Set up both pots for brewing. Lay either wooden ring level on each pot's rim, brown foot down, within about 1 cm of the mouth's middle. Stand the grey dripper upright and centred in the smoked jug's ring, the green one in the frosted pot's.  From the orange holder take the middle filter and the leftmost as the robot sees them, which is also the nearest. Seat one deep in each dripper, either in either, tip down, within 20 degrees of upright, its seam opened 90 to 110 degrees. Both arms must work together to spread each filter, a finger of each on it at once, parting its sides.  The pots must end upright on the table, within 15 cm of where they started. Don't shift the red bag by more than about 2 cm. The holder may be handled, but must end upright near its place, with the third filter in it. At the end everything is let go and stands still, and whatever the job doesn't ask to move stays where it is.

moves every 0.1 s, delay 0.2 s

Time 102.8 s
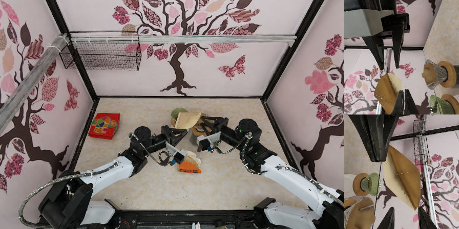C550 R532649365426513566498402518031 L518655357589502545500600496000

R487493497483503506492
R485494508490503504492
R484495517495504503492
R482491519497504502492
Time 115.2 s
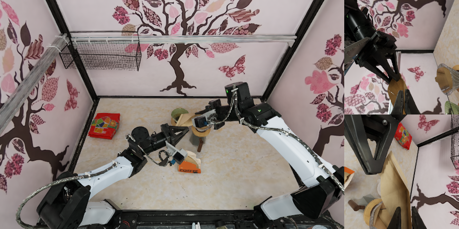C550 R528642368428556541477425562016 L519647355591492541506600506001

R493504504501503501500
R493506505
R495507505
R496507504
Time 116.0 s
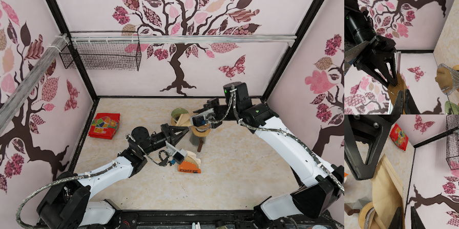C550 R526641369427554543479423560013 L519647355591492541506600506001

R498504502
R499501502
hold
hold
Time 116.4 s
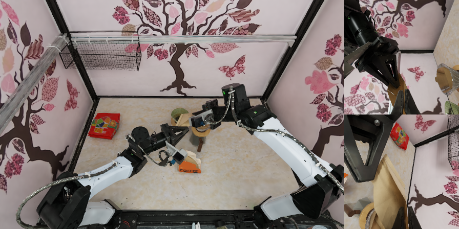C550 R525642369428554543479423561008 L519647355591492541506600506001

hold
hold
hold
hold
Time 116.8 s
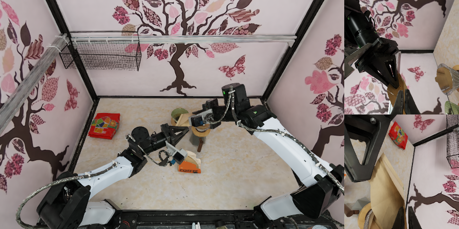C550 R525642370428553544480423561008 L519647355591492541506600506001

hold
R500501499499500500495
R500501499499500500495
hold
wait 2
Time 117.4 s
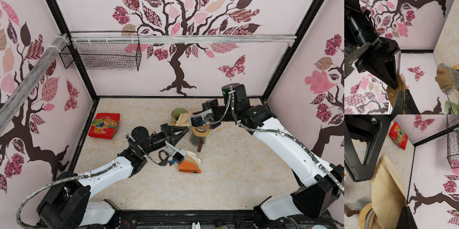C550 R525642370428554544480423561001 L519647355591492541506600506001

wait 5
L500499500500500500514
L500499500500500500514
L500499501500500500510
hold
hold
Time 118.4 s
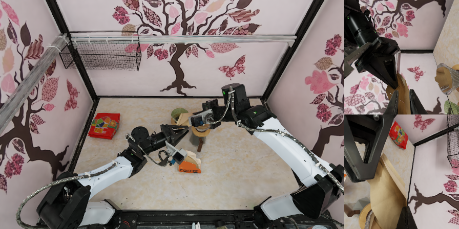C550 R525642370428554544481423561001 L519647355591493541506600505014

hold
L501498495496494501500
L501497491493489502500
L500497493494489502500
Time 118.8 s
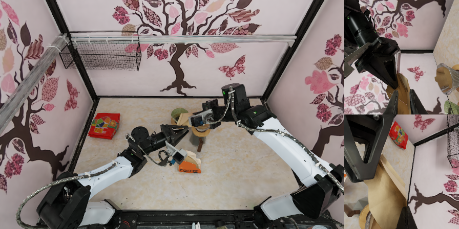C550 R525642370428554544481424562001 L519647355591493541505600505014

L496502502491485502500
L494510511488480504500
L494510513486478504500
L492504514487477503500
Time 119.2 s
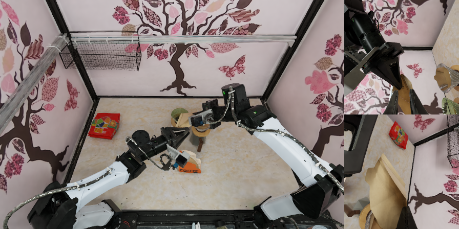C550 R525642370428554544481424562001 L519646351587496549504600501014

L489499518488475502500
L489499518487475502500
L489500516487475502500
L488500516487475502500
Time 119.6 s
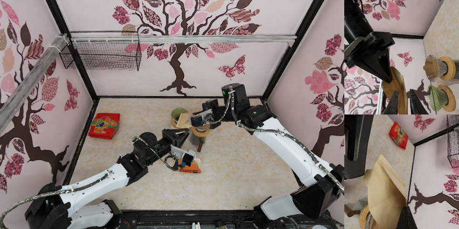C550 R525642370428554544481424562001 L519648353577507564500599488014

L490502513491481502500
L492504511494486502500
L494505508496491502500
L496504508498493501500
